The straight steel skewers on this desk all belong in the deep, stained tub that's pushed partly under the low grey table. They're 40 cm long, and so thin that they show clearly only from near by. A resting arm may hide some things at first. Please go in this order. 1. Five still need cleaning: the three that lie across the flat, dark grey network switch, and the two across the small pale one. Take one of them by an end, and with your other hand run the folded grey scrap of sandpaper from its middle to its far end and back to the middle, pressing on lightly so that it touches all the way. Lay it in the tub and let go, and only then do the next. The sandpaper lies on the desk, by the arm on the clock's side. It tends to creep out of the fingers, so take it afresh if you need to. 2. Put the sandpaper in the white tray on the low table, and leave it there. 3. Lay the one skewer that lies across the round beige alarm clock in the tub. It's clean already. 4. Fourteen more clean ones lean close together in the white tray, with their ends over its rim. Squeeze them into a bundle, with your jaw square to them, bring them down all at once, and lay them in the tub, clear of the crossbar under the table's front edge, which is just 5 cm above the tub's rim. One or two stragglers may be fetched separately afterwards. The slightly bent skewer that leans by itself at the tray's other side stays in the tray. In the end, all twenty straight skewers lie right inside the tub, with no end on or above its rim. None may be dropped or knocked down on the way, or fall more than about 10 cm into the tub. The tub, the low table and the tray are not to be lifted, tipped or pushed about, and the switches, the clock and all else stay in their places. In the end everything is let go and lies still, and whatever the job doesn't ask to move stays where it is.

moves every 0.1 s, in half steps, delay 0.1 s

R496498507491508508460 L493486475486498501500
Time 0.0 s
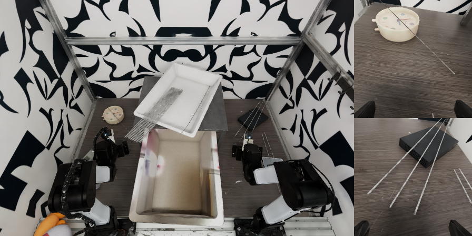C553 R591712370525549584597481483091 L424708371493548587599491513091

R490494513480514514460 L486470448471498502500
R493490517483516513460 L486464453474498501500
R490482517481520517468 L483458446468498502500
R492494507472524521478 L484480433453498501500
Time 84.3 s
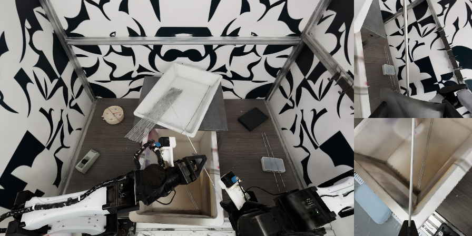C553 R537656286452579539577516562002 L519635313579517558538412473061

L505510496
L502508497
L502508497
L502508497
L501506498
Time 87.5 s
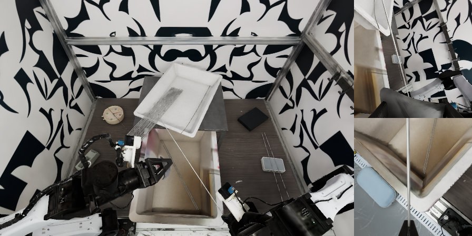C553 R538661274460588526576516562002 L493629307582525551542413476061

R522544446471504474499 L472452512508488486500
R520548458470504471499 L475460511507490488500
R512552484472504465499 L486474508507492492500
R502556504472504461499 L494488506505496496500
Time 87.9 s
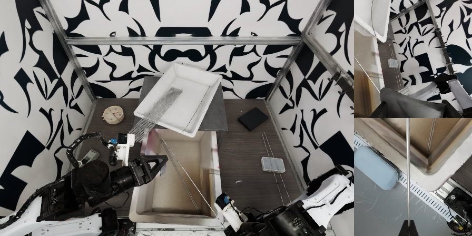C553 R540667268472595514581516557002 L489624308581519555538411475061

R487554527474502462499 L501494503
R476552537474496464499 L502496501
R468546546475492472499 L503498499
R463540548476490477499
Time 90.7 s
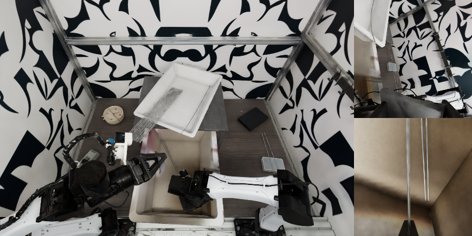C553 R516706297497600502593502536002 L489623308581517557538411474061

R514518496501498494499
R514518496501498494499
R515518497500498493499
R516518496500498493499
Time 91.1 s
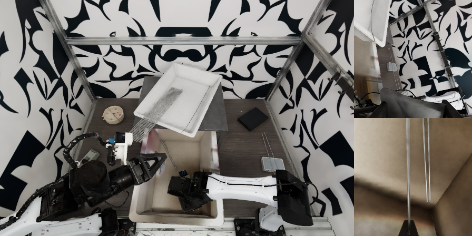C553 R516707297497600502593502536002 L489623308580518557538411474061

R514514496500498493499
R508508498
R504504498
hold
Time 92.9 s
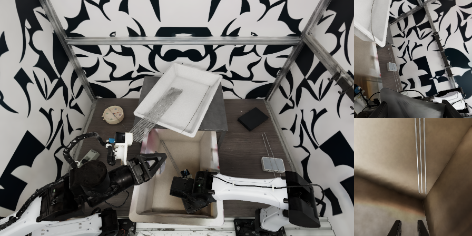C553 R519694296495600507591502541020 L489623308580518557538411474061

R573368533514492504500
R591408542512498500500
R592432549510502499500
R587450546509502501500
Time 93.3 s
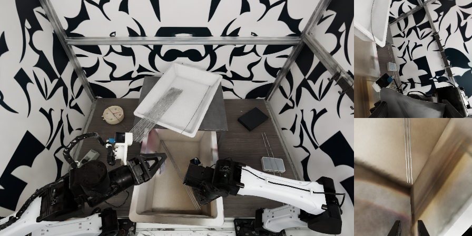C553 R530678302492599513591501541020 L489623308580518557538411474061

R556466530
R559476525506500501500
R568484523506502501500
R582486527506506501500
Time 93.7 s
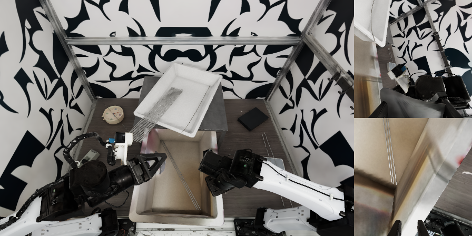C553 R540674307493598516592500539020 L489623308580518557538411474061

R563486518506504501500
R561492515504502500500
R567500516504504500500
R584504519504508500500
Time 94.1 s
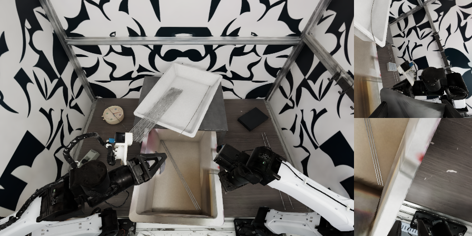C553 R551674311494598519594499534020 L489623308580518557538411474061

R559498509
R554500506502500501500
R558508508500502500500
R575514514498508499500
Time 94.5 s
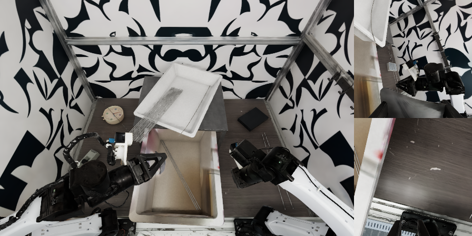C553 R563674314497598521596497527020 L489623308580518557538411474061

R552508507
R548508505500500504500
R552514507498500503500
R570520511498506503500
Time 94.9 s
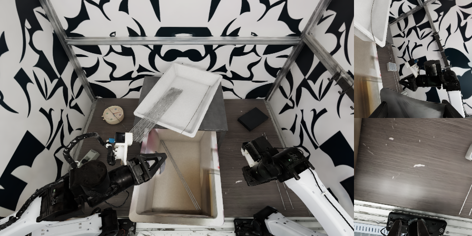C553 R575677315501598519598495519020 L489623308580518557538411474061

R543512509
R540514507503496506500
R544516507503498506500
R561520506503506506500
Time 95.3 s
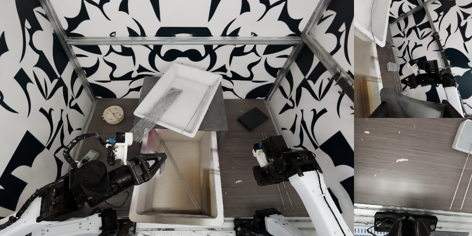C553 R586681314504599515599495512020 L489623308580518557538411474061

R564522498506506506500
R561526491508502507500
R555524488510502506500
R553526485510498506500
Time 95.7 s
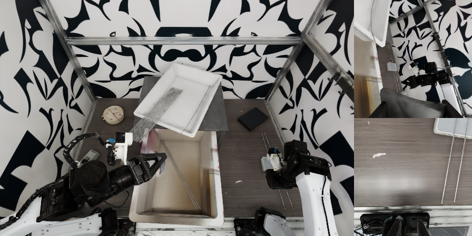C553 R599686310504599512600496500020 L489623308580518557538411474061

R551530484511496504500
R551534481512496503500
R548538482513492501500
R548542482513488501500
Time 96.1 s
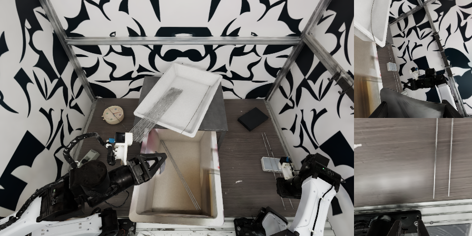C553 R608692303503599511600498493020 L489623308580518557538411474061

R546544485514486499500
R534530497514484499500
R531526502514484496500
R529524505513486498500
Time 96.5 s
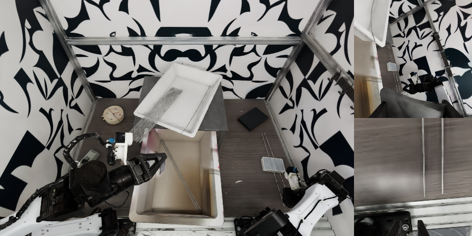C553 R614699298503599512600498494020 L489623308580518557538411474061

R527526502513490498500
R524522502512492500500
R520516505511492497500
R518512508511492497500
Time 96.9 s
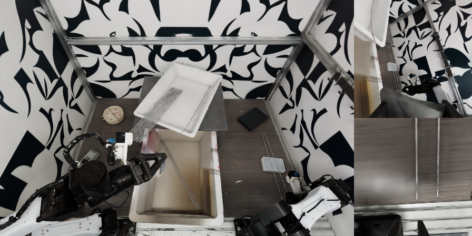C553 R618703296502599513600498496020 L489623308580518557538411474061

R514510508510494499500
R512510507510496499500
R512510507512498500500
R510512506511498502500
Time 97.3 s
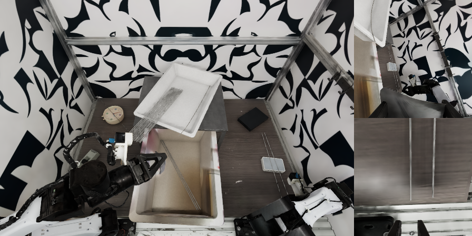C553 R620706295503599513600497498020 L489623308580518557538411474061

R508506509511498502500
R504502514509498501500
R501498514509498501500
R499498513509500501500
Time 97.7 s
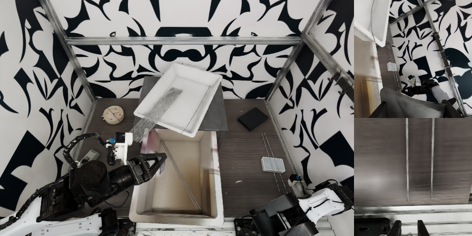C553 R621707294502599513600498499020 L489623308580518557538411474061

R499498513509500501500
R497498512509500501500
R498498511509500501500
R498498508506500501500
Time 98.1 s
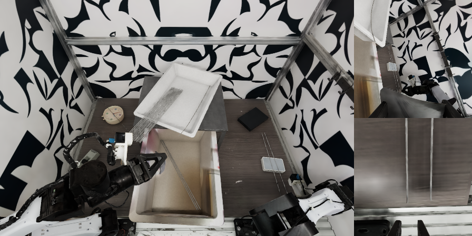C553 R621707295502599516600499499020 L489623308580518557538411474061

R500498504
hold
hold
hold
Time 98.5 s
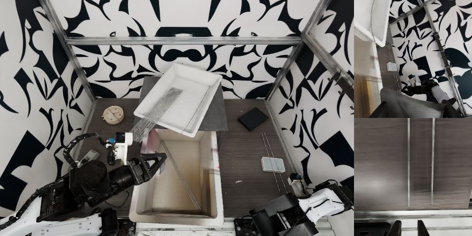C553 R620707296501598517600499499020 L489623308580518557538411474061

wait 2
R501518514
R500534528
R499544534
R503542530
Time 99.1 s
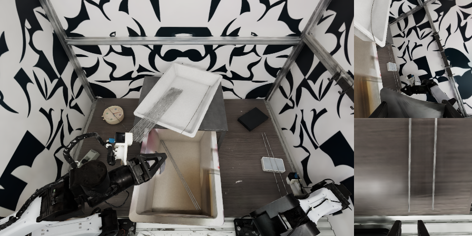C553 R619710299500598518600499502020 L489623308580518557538411474061

R510536522499508497500
R513530517500508496500
R511526513500506496500
R509524508
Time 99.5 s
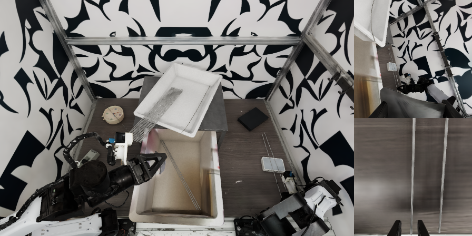C553 R620716302501598518600499500020 L489623308580518557538411474061

R507522504
R505522503
R505522503
R504520500
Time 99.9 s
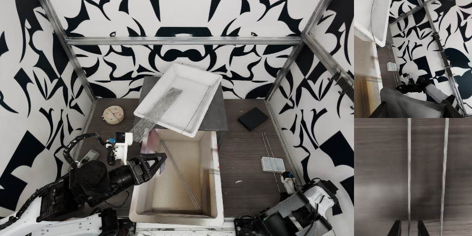C553 R620719302501598519600499499020 L489623308580518557538411474061

R504514500
R503508499
R503506499
R501506498
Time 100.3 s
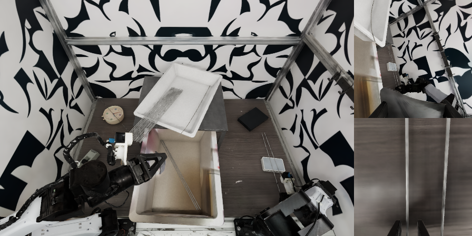C553 R621720302502598519600498499020 L489623308580518557538411474061

R499506497
R499506497
R499504497
hold
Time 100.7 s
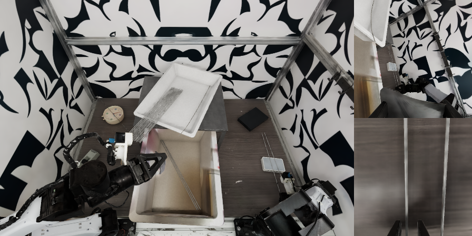C553 R621720302502598519600499499020 L489623308581518557538411474061

hold
hold
hold
hold
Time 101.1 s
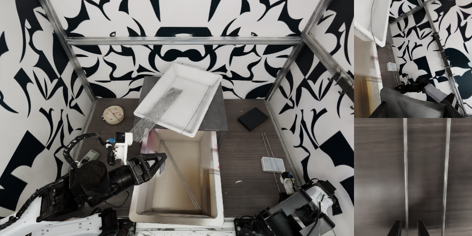C553 R621720302502598518600498498020 L489623308581518557538411474061

hold
hold
R499500502500500500480
R499500502500500500480
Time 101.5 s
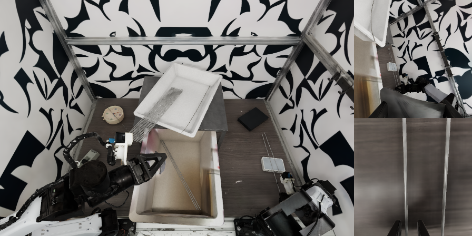C553 R621720302502598518600498498008 L489623308581518557538411474061

R500500500500500500493
hold
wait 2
R497462505504500500499
R494422510509500501499
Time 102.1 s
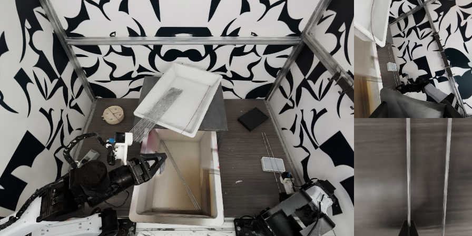C553 R621720302502598518600498499002 L489623308581518557538411474061

R491386527514498496499
R484368544515498495499
R456376560515496495499
R436384569514498496499
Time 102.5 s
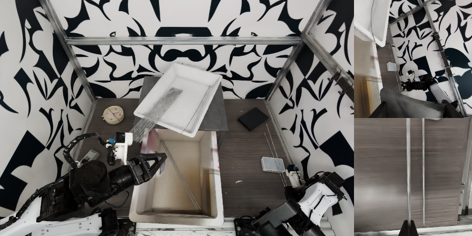C553 R621702309509597524599490502002 L489623308581518557538411474061

R422388563516502496499
R422386554519508495499
R415390534523510500499
R409392521528510504499
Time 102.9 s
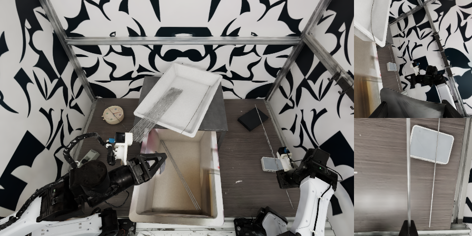C553 R607685320510593535598486510002 L489623308581518557538411474061

R398400508526508511499
R392406502524504514499
R403424497520502514499
R419442492515504514499
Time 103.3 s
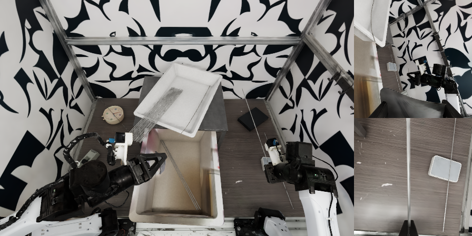C553 R587671322501588547598489519002 L489623308581518557538411474061

R433452491513506514499
R434452490513504514499
R432450490514502515499
R430454489514500515499
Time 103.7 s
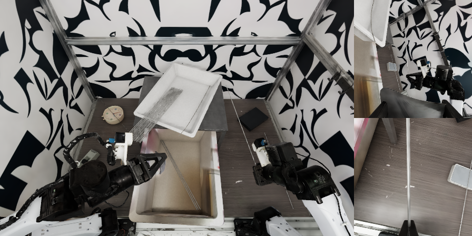C553 R573666318491587549596494527002 L489623308581518557538411474061

R431462488510498515499
R432464486510498515499
R428464484510496515499
R448468493508502514499
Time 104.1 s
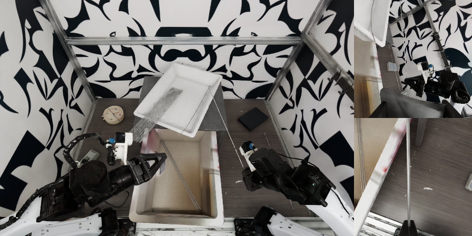C553 R560664313482586547592499538002 L489623308581518557538411474061

R452468486508500514499
R451468476509498517499
R436464458510488519499
R453466473509496517499
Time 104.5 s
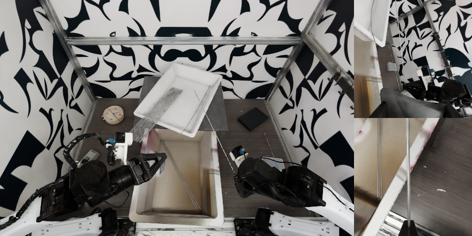C553 R552663308476586545589502545002 L489623308581518557538411474061

R459466471506498517499
R459466462506496517499
R453464450507490520499
R462466462505496519499
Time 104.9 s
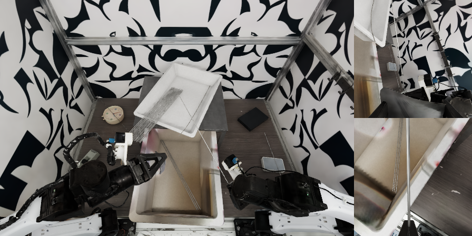C553 R544661298466584541582506557002 L489623308581518557538411474061

R472468472505502519499
R479468476505502519499
R480468475505500519499
R482470480504500516499
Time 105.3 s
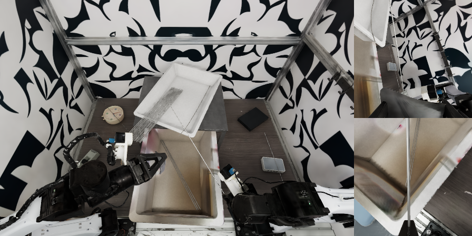C553 R540660291460583539579510561002 L489623308581518557538411474061

R484470488504502516499
R486472492504502514499
R487472495504502514499
R487472495504502514499
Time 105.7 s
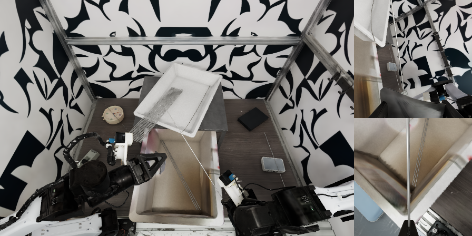C553 R539659287457582537577512563002 L489623308581518557538411474061

R487474495504502514499
R488474493504500514499
R489474498505502512499
R491474504505504512499
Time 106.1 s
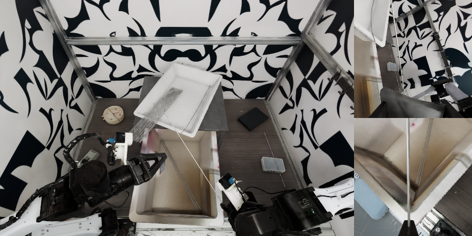C553 R538659285455582536575513564002 L489623308581518557538411474061

R491474508506504510499
R492474509506504510499
R492474509506504510499
R493476508505504512499
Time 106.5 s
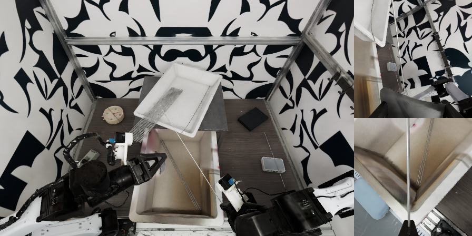C553 R537658285454581537576514564002 L489623308581518557538411474061

R495480509504502509499
R497488505501502505499
R496492502
R497496501
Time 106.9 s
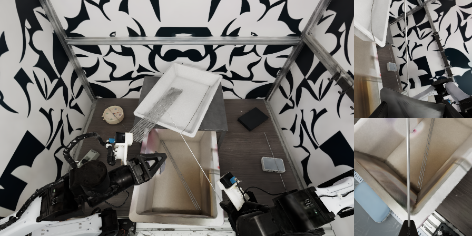C553 R537656285452579539576515563002 L489623308581518557538411474061

hold
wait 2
L525512501
L553526501
L556528503
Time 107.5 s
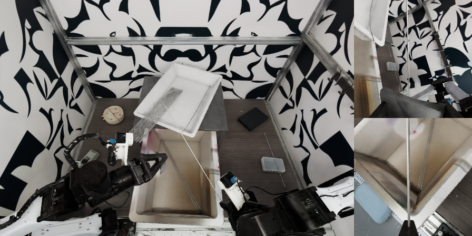C553 R537655286452579539576515563002 L492624307582518555537411473061

L564530509500494500500
L562520513502492497500
L549508512504492493500
L553512512504492493500
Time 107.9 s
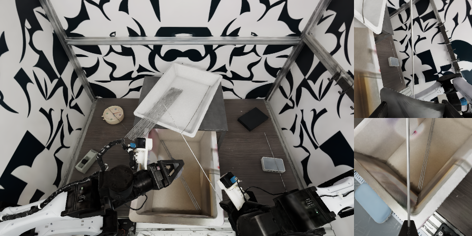C553 R536655286452579539576515563002 L503631307582522553541413473061

L557514513503492490500
L550508510503492490500
L547504515502492492500
L541498521503492490500
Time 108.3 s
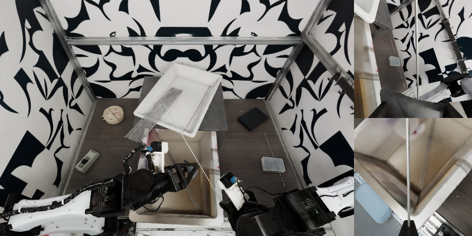C553 R536655286452579539576515563002 L514637308581523554543414472061

L539494528503494490500
L536496533502494492500
L515488534501496494500
L500480532501498494500
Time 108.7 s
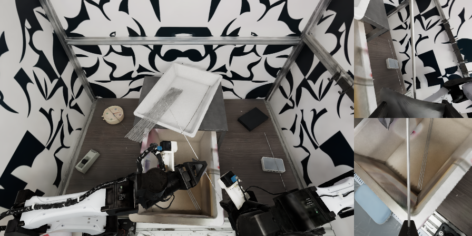C553 R537656286453579540578516560002 L520639311581521555541413473061

R494500494502494501499 L481466545
R492500493502492501499 L468456560
R492500491500492500499 L456444572504494498500
R492504486497490498499 L450442575504496500500
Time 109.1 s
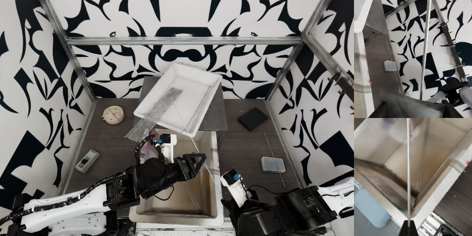C553 R538655288453577542579516559002 L517635318581520555539412474061

R490504485497490498499 L463454552
R492504486498490496499 L465456549
R495506488498490496499 L465458552
R497506489499492495499 L467458553
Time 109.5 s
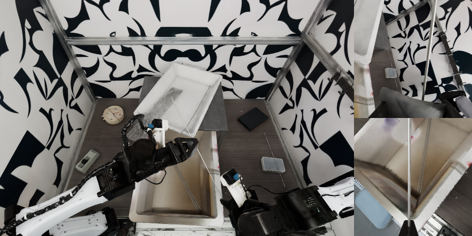C553 R537654287451577542578517560002 L511629327581520556539412475061

R499506490499492495499 L467456557
R501508491499492495499 L470458556
R502508492500494493499 L472460553
R501508494501494494499 L470458556
